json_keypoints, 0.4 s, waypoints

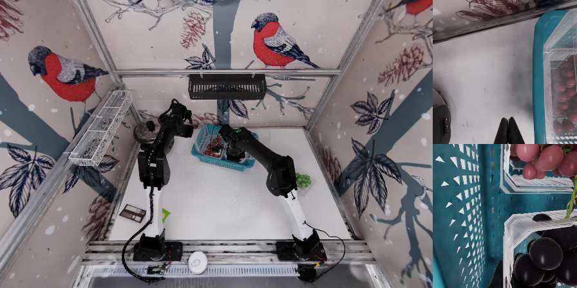R 427 -39 89, 22 -4 -97, 94 -24 22, 5. L 560 214 147, 47 -17 -86, -28 -96 4, 0. Camera -126 53 880, 64 0 -77, 0 -100 0
{"right": {"points": [400.8, -35.3, 206.2, 415.6, -36.5, 86.5, 438.9, -42.5, 92.0]}, "left": {"points": [503.2, 234.6, 250.3, 557.1, 204.4, 146.9, 562.6, 223.6, 146.1]}}

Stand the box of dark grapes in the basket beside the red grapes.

{"right": {"points": [414.9, -38.2, 189.8, 423.7, -35.0, 69.7, 442.8, -40.0, 72.7]}, "left": {"points": [503.6, 234.7, 249.8, 557.2, 204.8, 146.2, 562.8, 224.6, 145.4]}}
